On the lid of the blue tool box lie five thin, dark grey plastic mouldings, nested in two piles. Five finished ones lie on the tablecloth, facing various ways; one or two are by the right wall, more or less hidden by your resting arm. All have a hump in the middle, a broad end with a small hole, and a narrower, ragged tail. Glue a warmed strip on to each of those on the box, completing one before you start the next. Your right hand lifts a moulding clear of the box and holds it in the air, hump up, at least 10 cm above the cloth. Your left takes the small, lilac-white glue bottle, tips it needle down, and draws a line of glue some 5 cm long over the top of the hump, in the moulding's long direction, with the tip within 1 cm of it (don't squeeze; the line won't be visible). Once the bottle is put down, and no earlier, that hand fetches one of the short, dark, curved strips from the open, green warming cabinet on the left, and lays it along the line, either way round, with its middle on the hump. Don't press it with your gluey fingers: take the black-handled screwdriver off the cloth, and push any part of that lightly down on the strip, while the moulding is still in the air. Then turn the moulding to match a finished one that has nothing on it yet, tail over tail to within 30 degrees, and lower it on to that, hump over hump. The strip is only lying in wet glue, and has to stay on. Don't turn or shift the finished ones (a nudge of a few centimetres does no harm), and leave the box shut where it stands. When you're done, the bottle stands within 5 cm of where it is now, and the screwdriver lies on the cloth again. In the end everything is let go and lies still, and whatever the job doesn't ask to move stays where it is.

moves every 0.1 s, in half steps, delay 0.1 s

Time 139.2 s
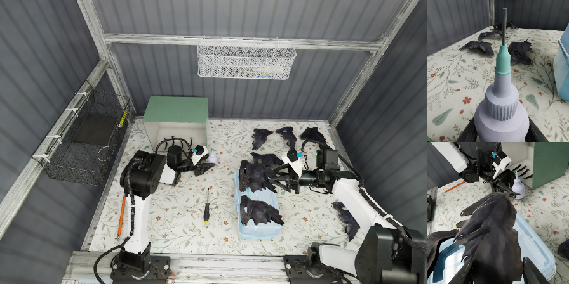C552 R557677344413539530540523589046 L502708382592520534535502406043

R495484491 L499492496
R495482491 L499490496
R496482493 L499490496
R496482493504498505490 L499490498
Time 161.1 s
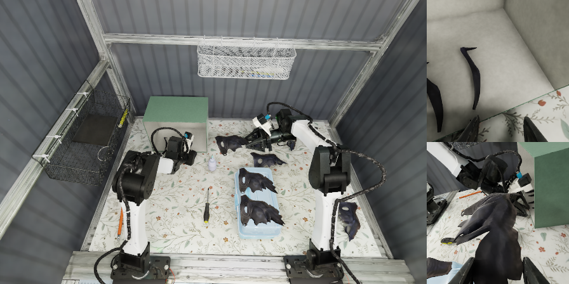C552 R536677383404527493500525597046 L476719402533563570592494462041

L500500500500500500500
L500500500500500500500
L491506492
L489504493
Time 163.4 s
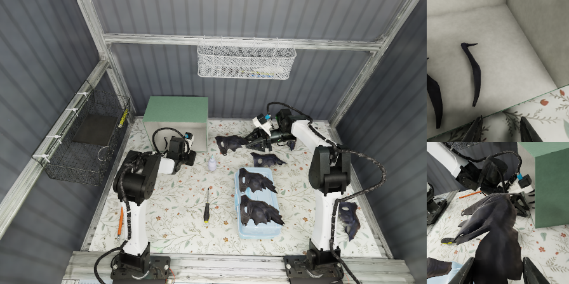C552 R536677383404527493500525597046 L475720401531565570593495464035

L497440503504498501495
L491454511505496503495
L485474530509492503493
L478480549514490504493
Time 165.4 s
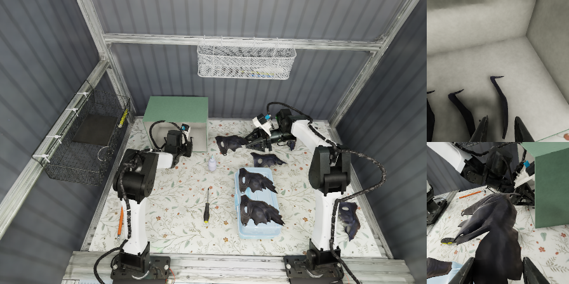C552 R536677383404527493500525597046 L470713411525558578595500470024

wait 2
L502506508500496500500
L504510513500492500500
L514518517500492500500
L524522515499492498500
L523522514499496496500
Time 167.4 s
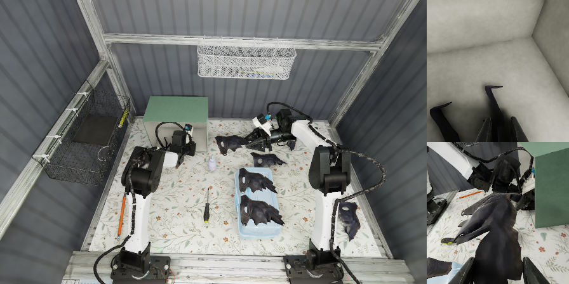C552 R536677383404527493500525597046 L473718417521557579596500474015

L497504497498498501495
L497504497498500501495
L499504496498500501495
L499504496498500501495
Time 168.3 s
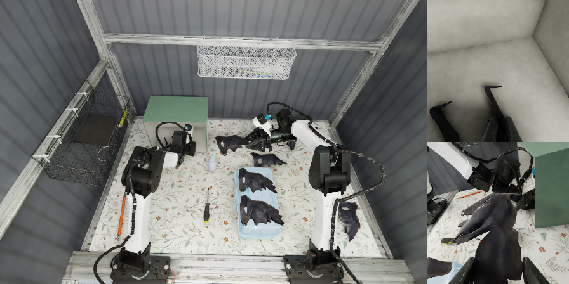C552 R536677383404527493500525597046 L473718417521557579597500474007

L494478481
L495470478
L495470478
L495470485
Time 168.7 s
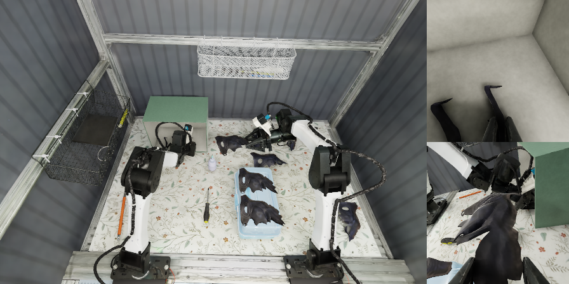C552 R536677383404527493500525597046 L473718415521559578597500474007

L497470490
L498470492
L498470492
L498470492
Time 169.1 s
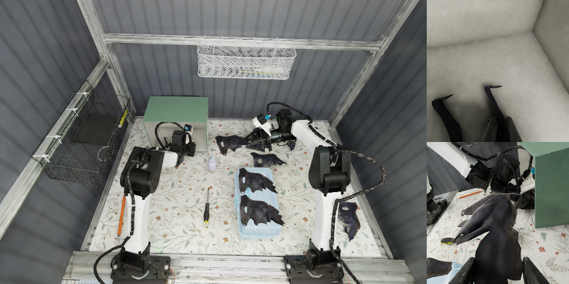C552 R536677383404527493500525597046 L473718415521560577597500474007

L499472496506500498500
L501476502508500498500
L501486504
L501494504
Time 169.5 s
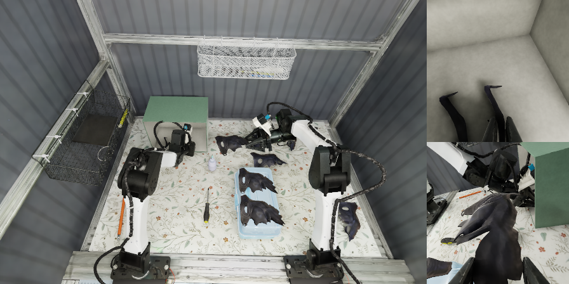C552 R536677383404527493500525597046 L472715413521560577597500474007

L500494506
L500494506
L501494504
hold
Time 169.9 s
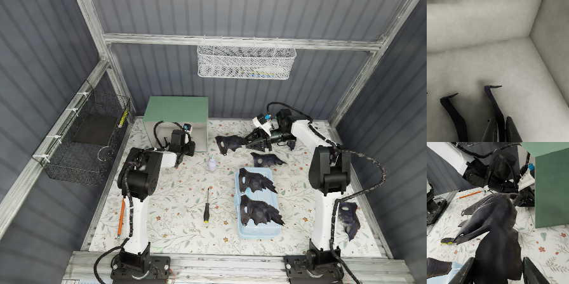C552 R536677383404527493500525597046 L472715414521559578597500474007

hold
hold
hold
L498496492
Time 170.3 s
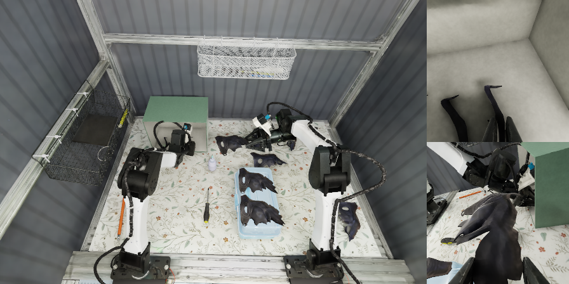C552 R536677383404527493500525597046 L472714414521558579597500474007

L495490485504500501500
L488492458501502502500
L484488438
L489488421495516512500
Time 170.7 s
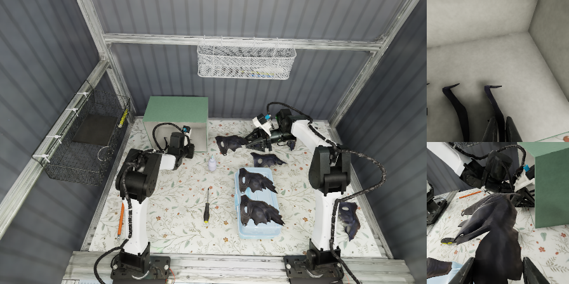C552 R536677383404527493500525597046 L471715409521559578597500474007

L498486416491528524500
L510478415485546532500
L520480405479558538500
L529470407477560533500
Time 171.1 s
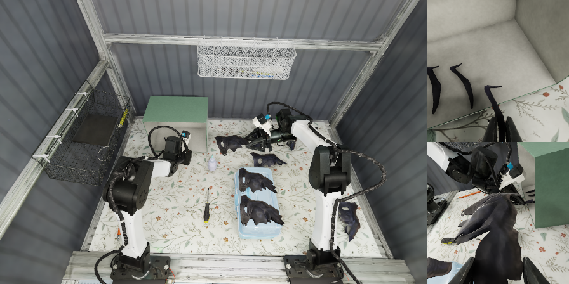C552 R536677383404527493500525597046 L470709397524562575593508464007

L535464407475560527500
L540448416475558514500
L549424425476556504500
L559398443481554493500
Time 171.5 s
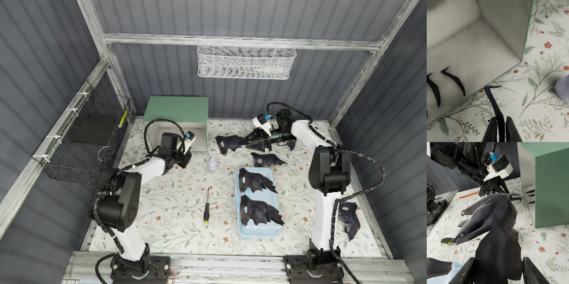C552 R536677383404527493500525597046 L474699387534569563580514441007

L561384449486550488500
L566392451484550484500
L568406449484548482500
L575422446482552483500
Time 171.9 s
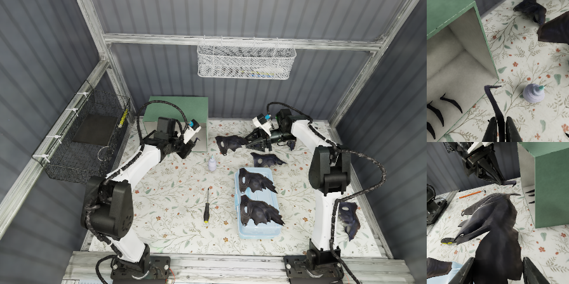C552 R536677383404527493500525597046 L482678384551566555567509426007

L582434442480556483500
L592448441478564484500
L601466442474568485500
L606492451475568489500
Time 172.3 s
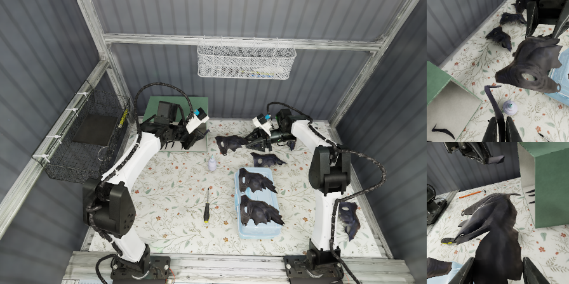C552 R536677383404527493500525597046 L493661381568561540547505412007

L607502459479566492500
L600510478487554494500
L594514497494542496500
L577528503493528498500
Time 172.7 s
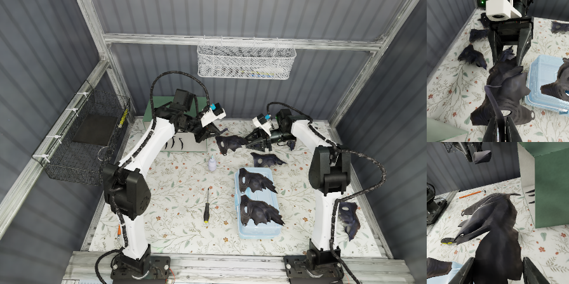C552 R536677383404527493500525597046 L510656380579558519522503402007

L567536506491518499500
L547542497487514500500
L536540495487510500500
L522530497487508500500
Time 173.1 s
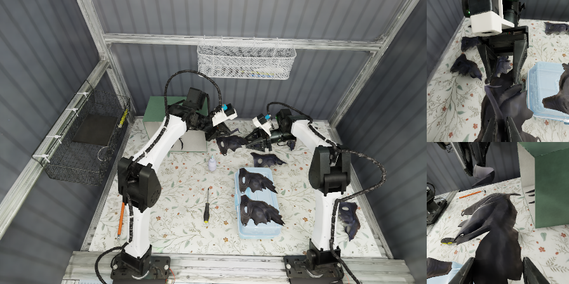C552 R536677383404527493500525597046 L519658381580558514514504401007

L516522497489506499500
L512522498489506499500
L511524494489506499500
L511524494489506499500
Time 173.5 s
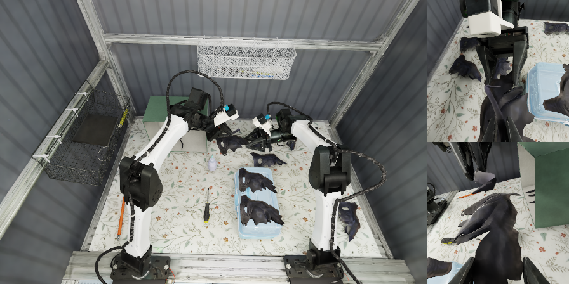C552 R536677383404527493500525597046 L520659382581558513514504401007

L511524494489506499500
L511522494489506499500
L508516491492504501500
L503506491494504500500
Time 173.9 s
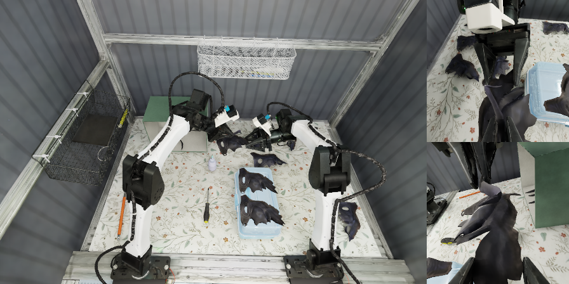C552 R536677383404527493500525597046 L521662382581558510512501401007

L499498492
L499498496
hold
hold
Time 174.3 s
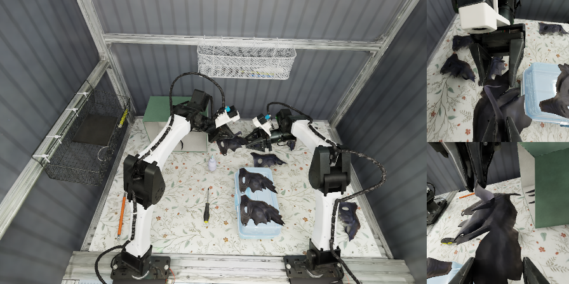C552 R536677383404527493500525597046 L521661381581558508511498401007

hold
hold
hold
hold
hold
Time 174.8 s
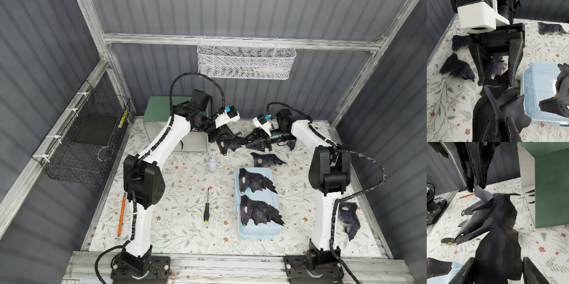C552 R536677383404527493500525597046 L521662381581558508511499401007

L507506508502498499500
L515508514505498496500
L518514515
L521522512
L517528507498498501500
L514530504
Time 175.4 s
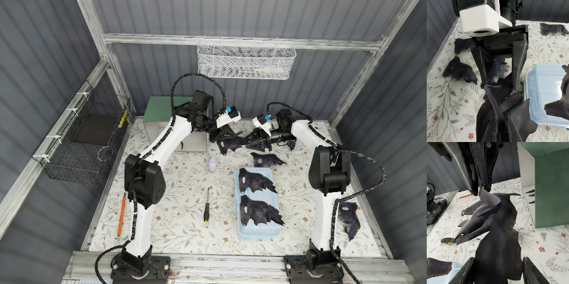C552 R536677383404527493500525597046 L523663382582557509510501401007

L507528502
L502524499496496501500
L500518500
L501506502
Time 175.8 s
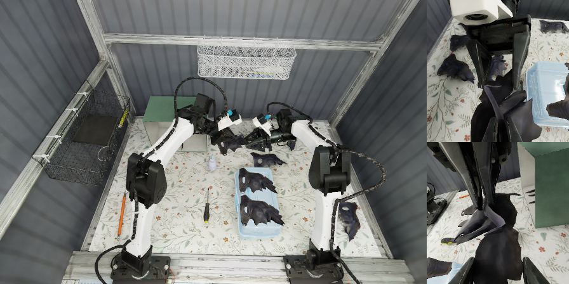C552 R536677383404527493500525597046 L524667382582557507510499400007

hold
hold
L503502501500496500514
L501502502500496500514
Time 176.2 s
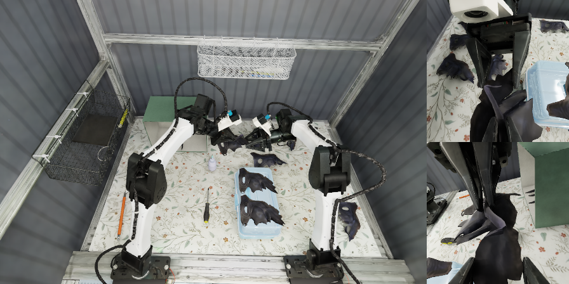C552 R536677383404527493500525597046 L524667382582557507510499400010

L500502500500498500509
hold
L500494500
L500496500
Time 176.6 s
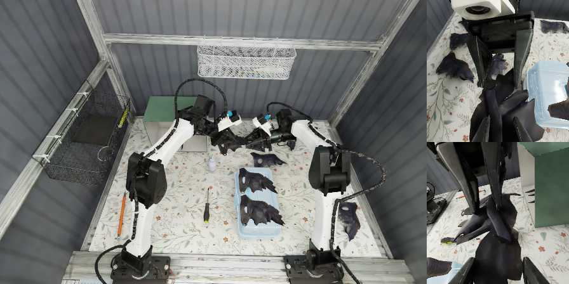C552 R536677383404528493500525597046 L524668382582557507510498401021

L500496500
L500494500
L491490490497498503500
L482486483493498504500
L474468485496496506500
L464450486499494504500
L453450484494474513500
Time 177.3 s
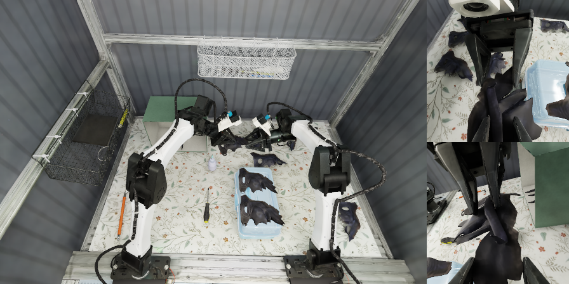C552 R536677383404528493500525597046 L524668381581559507511496401021

L446452482490456520500
L435464468481436525500
L431484455473426528500
L431510436467416528500
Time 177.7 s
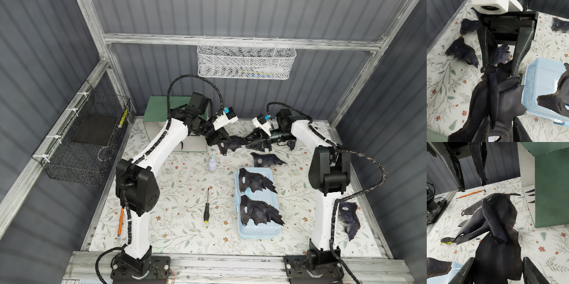C552 R536677383404528493500525597046 L516662377572566519531493405021

L432522425467410528500
L433538423472404524529
L436544430479400519529
L441564435488396514516
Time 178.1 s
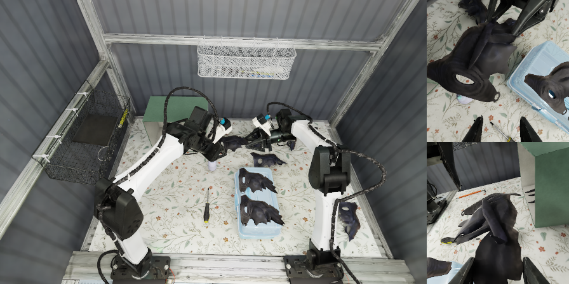C552 R536677383404528493500525597046 L509667361551580531565487426042

L447574441499392511500
L456584441510396505500
L461586439521400500500
L466584441528414495500
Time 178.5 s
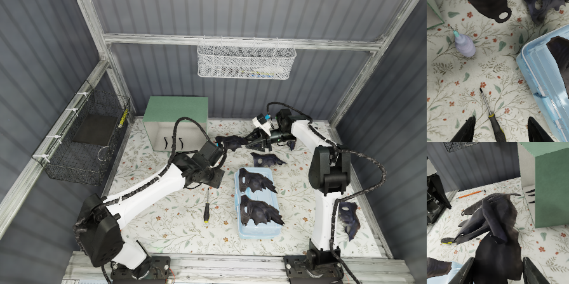C552 R536677383404528493500525597046 L503683344526587542591492460050

L471578442534424493500
L474568452533440491500
L477560455533452491500
L474550464528464495500
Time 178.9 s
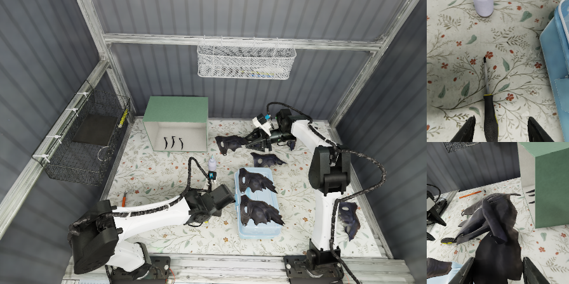C552 R536677383404527493500525597046 L500701328511583555599497485050

L474544466523474499500
L476534478516482503500
L476532485509488510500
L477520499508490512500
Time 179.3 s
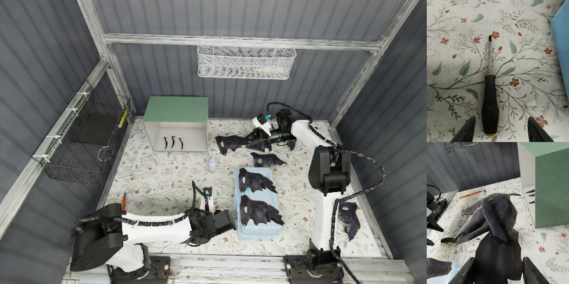C552 R536677383404527493500525597046 L498708320509578562600495493050

L478512505508492512500
L478506509508494512500
L478506509506496513500
L478508509506496513500
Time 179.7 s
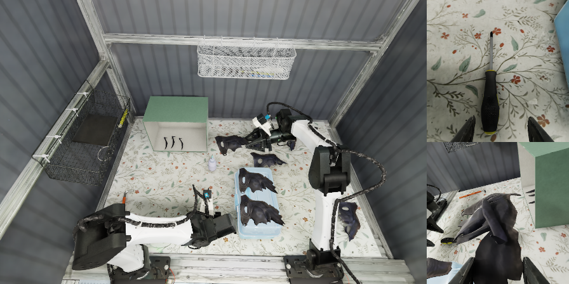C552 R536677383404527493500525597046 L498709319508578562600494494050

L480506509506496513500
L480506509506496513500
L485504505503498510500
L488502502502498508500
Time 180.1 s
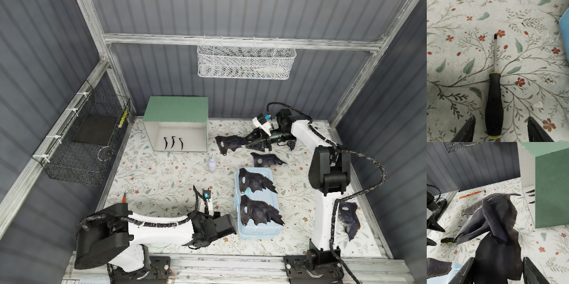C552 R536677383404527493500525597046 L497710320505576564600498495050

L492502501
L494502500
hold
hold
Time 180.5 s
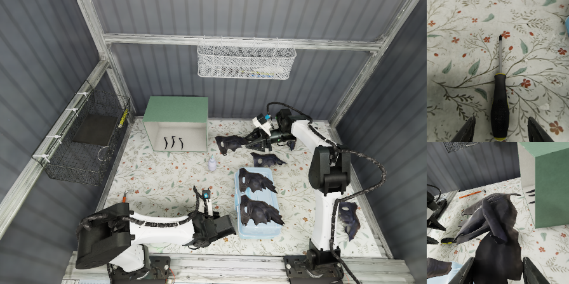C552 R536677383404527493500525597046 L496710320502576565600501496050

hold
hold
L513506506500502494500
L523510514501504489500
L523522520502504487500
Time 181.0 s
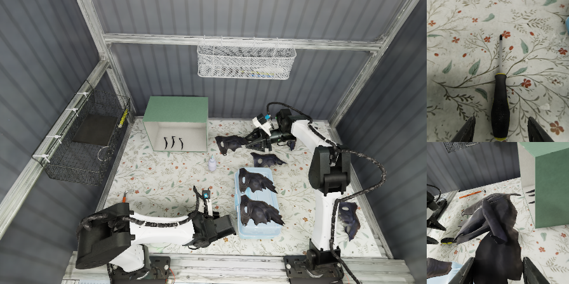C552 R536677383404527493500525597046 L496710320502576565600500496050

L523530524501504489500
L516536522500504494500
L514538518499504496500
L507534510497504499500
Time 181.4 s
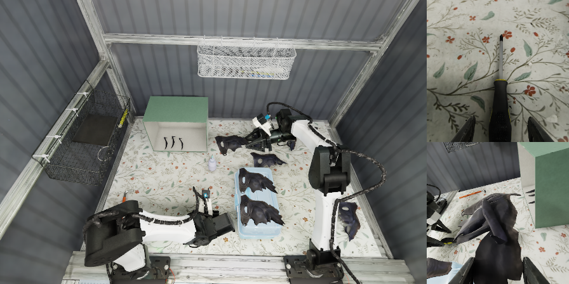C552 R536677383404527493500525597046 L496715323502575566600499497050

L500528506494504502500
L505516503496504499500
L509508501495504497500
L512506498496506495492
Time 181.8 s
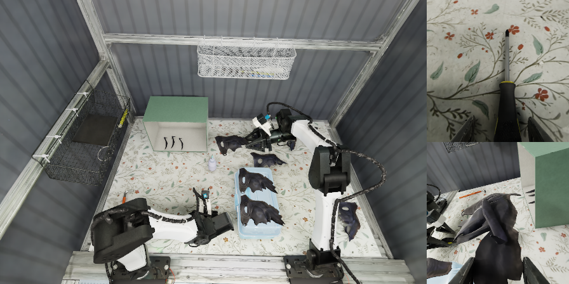C552 R536677383404527493500525597046 L494719325500575566600502498050

L510506499497506497492
L510506499495504497485
L512504498494504496485
L510504499496504495485
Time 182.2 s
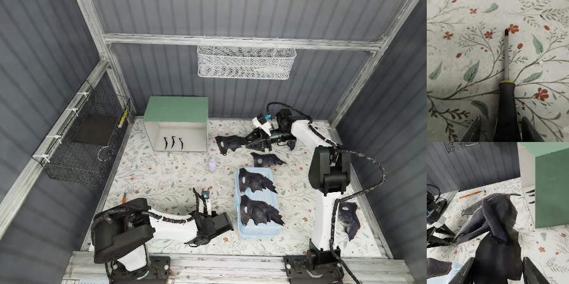C552 R536677383404527493500525597046 L494720324501575566600502497034

L510500499497504497485
L506500500499502498485
L502500499500500500486
L502500499500500500492
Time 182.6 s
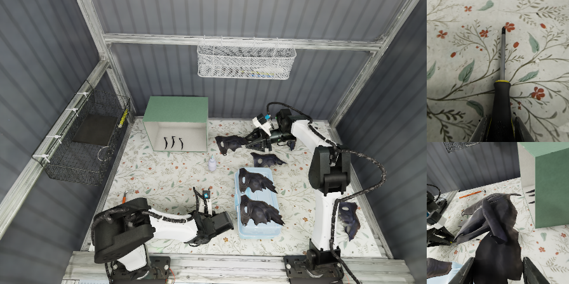C552 R536677383404527493500525597046 L495720324503576565600500496024

L502500499500500500492
L492494496497500505492
L483488493495500510490
L487472494496500508490
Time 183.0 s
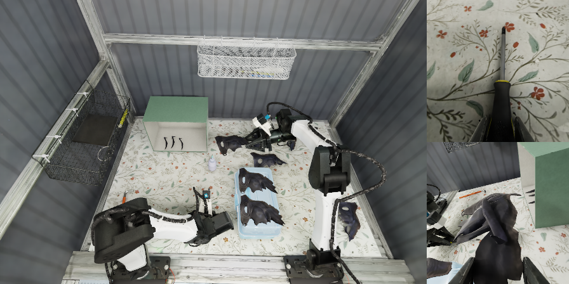C552 R536677383404527493500525597046 L495720324502576565600501496024

L490458495
L503452501501500497490
L513448508504498492490
L513460508506498492490
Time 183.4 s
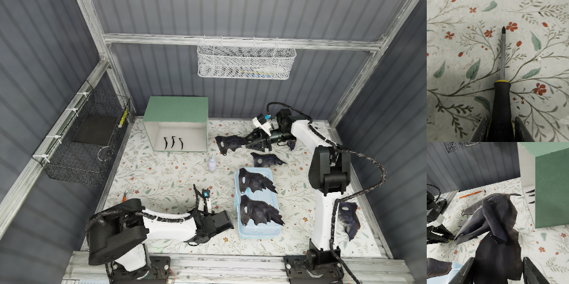C552 R536677383404527493500525597046 L494717323501578563600503495024

L509470508504498494490
L506476504504498494490
L506476504504498494490
L506476506504498494490
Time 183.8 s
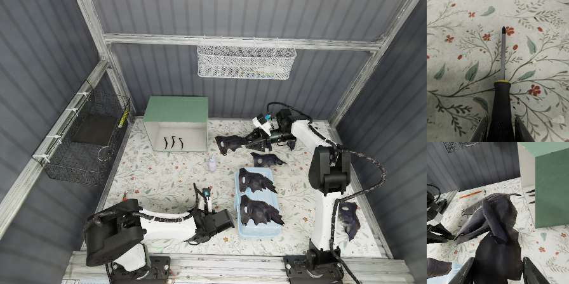C552 R536677383404527493500525597046 L495716324501578563600503495024

L506476506504498494490
L506478506504498494490
L506484504
L501492504
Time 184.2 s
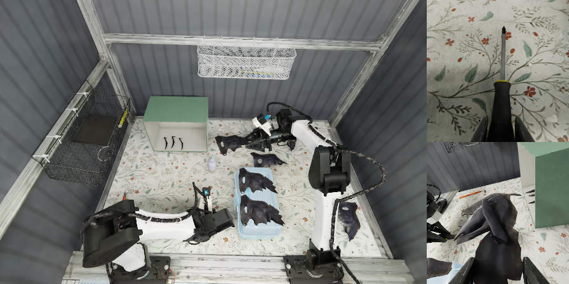C552 R536677383404527493500525597046 L496713324503577564600500495024

L499496503
hold
L499498503
hold
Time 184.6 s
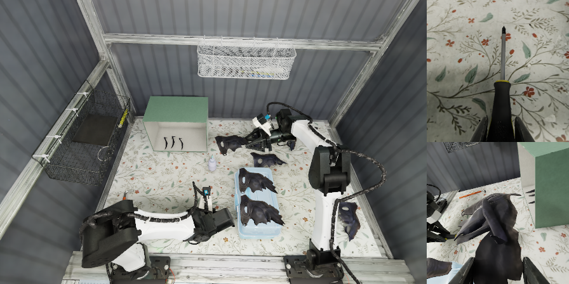C552 R536677383404527493500525597046 L496713324503577564600500495024

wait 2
L492492502500498506490
L484488503497498511490
L476468510495496516490
L467452515492492520490
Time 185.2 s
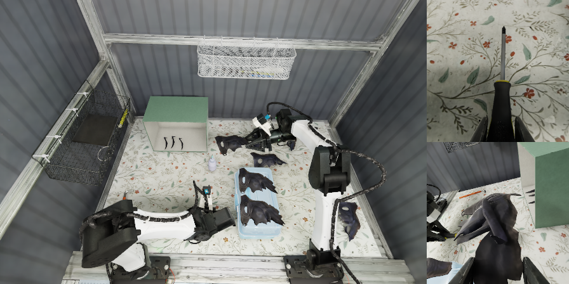C552 R536677383404527493500525597046 L495711325501577564600502496024

L464424526492488520490
L466408532490486520490
L473390540493484517490
L479378545494482513490
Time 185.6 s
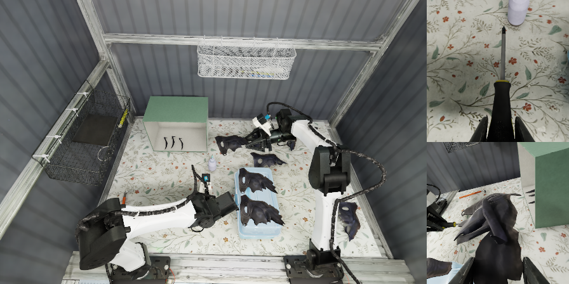C552 R536677383404527493500525597046 L494697331494578563600504505024

L491380545492484509490
L503390547490486507490
L523420539480504511490
L539440529473522513490
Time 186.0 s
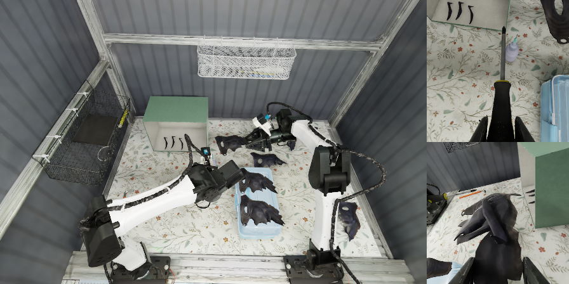C552 R536677383404527493500525597046 L497671342492576565599499514024

L549462520468536512490
L556474516466544513490
L553488514468544512490
L554496516471542509490
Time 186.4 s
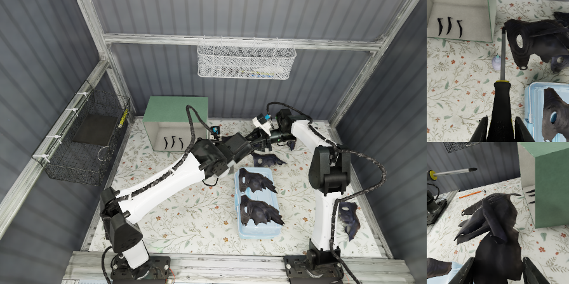C552 R536677383404527493500525597046 L505658349498580560600499504024

L551508521479534507490
L551514528484528503490
L548530533488520502490
L549540535490514501490
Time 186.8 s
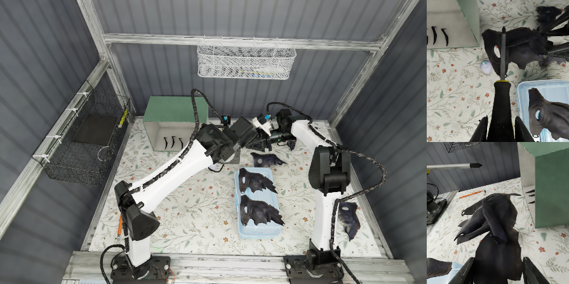C552 R536677383404527493500525597046 L512654354505583556600500492024

L540544527490510503490
L534540521490510501490
L526530510492508501490
L521522506493508498490
